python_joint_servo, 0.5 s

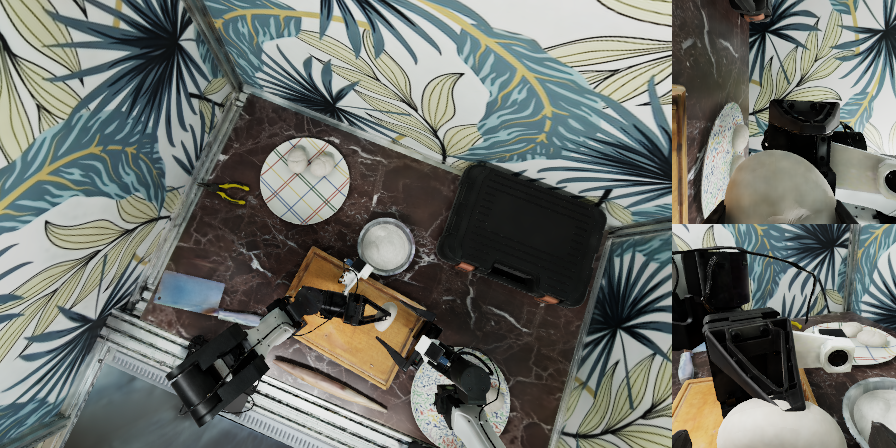R joints 25 104 29 73 -53 -1, 288 -20 152, 20 98 -1, 98 -20 -1, 90. L joints -28 107 31 74 49 -89, 294 6 136, 23 -97 -4, 5 -3 100, 53. Camera 331 141 909, 14 6 -99, 42 -91 0
right.servo_j([0.430, 1.810, 0.514, 1.278, -0.925, -0.021])
right.gripper.move(0.090)
left.servo_j([-0.485, 1.876, 0.534, 1.287, 0.851, -1.560])
left.gripper.move(0.053)

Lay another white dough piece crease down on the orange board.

right.servo_j([0.477, 1.847, 0.550, 1.287, -0.850, -0.021])
right.gripper.move(0.091)
left.servo_j([-0.490, 1.860, 0.534, 1.334, 0.855, -1.566])
left.gripper.move(0.042)
